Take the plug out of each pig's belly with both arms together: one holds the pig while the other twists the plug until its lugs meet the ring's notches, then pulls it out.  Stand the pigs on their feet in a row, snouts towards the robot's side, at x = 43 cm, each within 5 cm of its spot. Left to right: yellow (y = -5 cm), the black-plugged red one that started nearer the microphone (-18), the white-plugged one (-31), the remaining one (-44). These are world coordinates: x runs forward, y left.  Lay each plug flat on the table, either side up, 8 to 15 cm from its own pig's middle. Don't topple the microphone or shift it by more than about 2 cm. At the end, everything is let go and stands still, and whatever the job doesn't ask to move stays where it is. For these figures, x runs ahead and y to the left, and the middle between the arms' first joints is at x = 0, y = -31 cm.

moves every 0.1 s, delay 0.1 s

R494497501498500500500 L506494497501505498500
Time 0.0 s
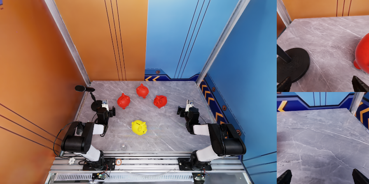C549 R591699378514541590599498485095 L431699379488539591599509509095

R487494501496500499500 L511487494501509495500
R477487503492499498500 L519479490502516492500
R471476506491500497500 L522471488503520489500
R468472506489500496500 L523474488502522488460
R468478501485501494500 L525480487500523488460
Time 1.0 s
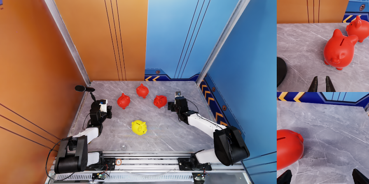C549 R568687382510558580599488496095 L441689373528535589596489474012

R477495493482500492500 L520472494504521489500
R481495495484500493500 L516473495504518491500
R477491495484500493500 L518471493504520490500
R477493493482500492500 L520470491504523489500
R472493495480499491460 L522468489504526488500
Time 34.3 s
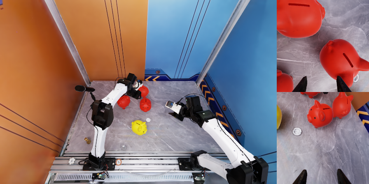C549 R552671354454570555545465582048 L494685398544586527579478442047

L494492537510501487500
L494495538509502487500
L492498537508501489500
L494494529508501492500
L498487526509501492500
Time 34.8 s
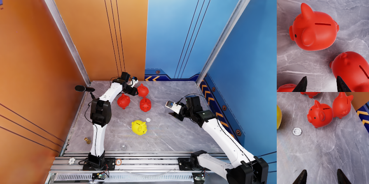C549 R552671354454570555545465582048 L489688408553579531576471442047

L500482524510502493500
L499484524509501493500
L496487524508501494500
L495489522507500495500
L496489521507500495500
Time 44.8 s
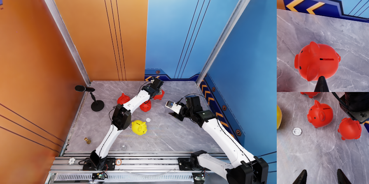C549 R552671354454570555545465582048 L535684410530568566594469489000

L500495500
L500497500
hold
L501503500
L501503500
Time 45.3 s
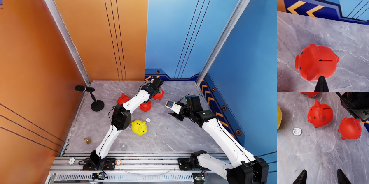C549 R552671354454570555545465582048 L535681411531567567594468489000

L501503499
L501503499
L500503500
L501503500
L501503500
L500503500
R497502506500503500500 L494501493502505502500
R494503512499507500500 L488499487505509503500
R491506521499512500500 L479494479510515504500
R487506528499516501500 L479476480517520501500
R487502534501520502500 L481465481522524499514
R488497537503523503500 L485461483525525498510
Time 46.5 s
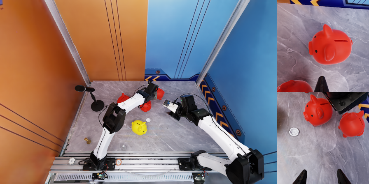C549 R549677359462574556553468578048 L523686400535568565594476475003

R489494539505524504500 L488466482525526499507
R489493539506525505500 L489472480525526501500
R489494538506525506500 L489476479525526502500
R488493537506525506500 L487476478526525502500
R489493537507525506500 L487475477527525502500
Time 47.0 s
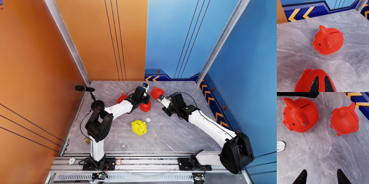C549 R544680369477574564572469562048 L513681392551553568584488447011

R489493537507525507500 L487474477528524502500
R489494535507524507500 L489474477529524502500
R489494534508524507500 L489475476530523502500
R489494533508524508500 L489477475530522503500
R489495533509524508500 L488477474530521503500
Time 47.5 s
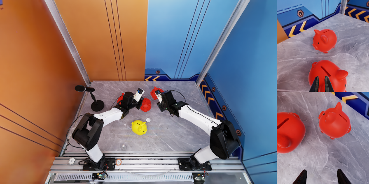C549 R540682379490571570586470542048 L504677384563539567571506430011

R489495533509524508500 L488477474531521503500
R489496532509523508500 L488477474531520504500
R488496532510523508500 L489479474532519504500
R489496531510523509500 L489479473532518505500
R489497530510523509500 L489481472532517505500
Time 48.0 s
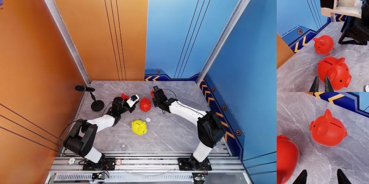C549 R535685391505566575596476515048 L494673375575520563555535424011

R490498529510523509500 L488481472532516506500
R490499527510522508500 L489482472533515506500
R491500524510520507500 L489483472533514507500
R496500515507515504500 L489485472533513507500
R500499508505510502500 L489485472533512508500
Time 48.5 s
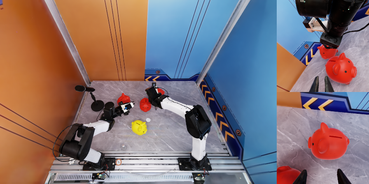C549 R531686401516560578598485491048 L486669368581505558542563435011

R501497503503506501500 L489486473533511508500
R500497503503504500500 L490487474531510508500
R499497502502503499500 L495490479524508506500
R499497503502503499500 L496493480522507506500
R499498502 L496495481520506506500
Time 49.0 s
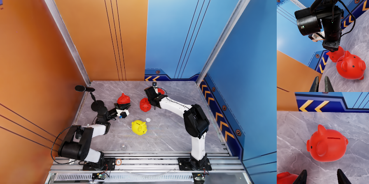C549 R531685401519559579598486487048 L481665362585494553534582454011

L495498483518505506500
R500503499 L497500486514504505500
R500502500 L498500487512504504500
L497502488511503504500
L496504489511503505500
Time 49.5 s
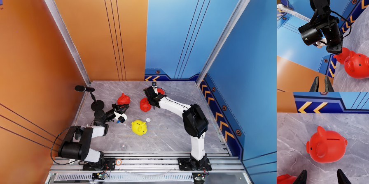C549 R531685401521558579598485485048 L479662358587488548528592473011

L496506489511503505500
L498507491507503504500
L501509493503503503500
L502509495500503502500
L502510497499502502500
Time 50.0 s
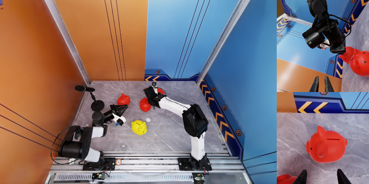C549 R531685401521558579598485485048 L477661356587485546525595484011

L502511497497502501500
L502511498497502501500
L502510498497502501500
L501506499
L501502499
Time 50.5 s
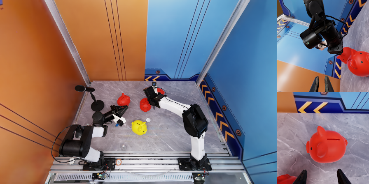C549 R531685401521558579598485485048 L477663355588486545524595482011

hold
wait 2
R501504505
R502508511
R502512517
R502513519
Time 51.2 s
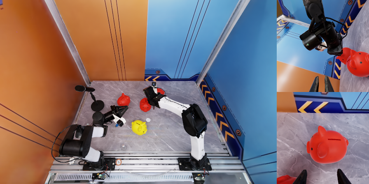C549 R530687403521558578598485485048 L478663355589486544524595482011

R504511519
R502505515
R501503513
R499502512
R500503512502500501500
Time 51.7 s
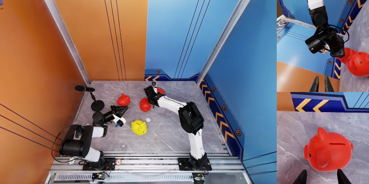C549 R532691408521558578598485485048 L478663355589486544524595481011

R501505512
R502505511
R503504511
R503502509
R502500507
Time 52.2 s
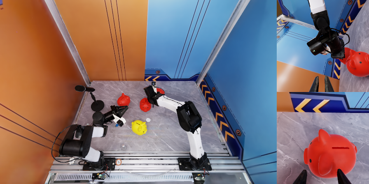C549 R532693411522558578597485484048 L478663355589487545524595481011

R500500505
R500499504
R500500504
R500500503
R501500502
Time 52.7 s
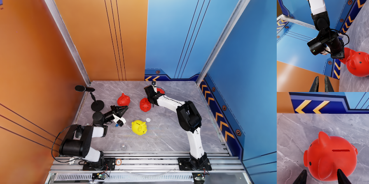C549 R532693412522558579598485484048 L478663355589487545524595481011

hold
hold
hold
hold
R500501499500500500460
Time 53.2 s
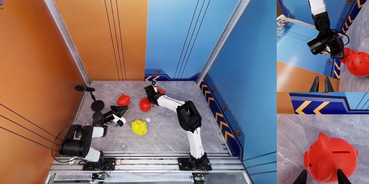C549 R532693412521557579598486484048 L478663355589487545524595481011

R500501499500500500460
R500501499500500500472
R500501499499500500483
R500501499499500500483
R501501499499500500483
